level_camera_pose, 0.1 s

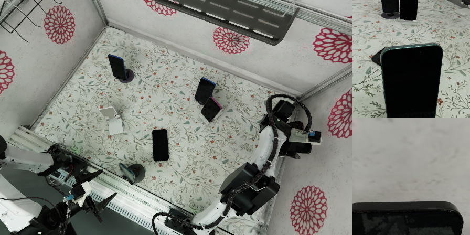R 482 712 111, 82 43 -38, -41 -1 -91, 93. L -251 685 -30, 77 31 57, 61 -6 -79, 92. Camera 853, 0 95 30, 100 0 0
R620678278582543462459499409093 L437671243577531557561494421092

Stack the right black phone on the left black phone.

R621679279582545465461501408093 L437671243577531557561493421093
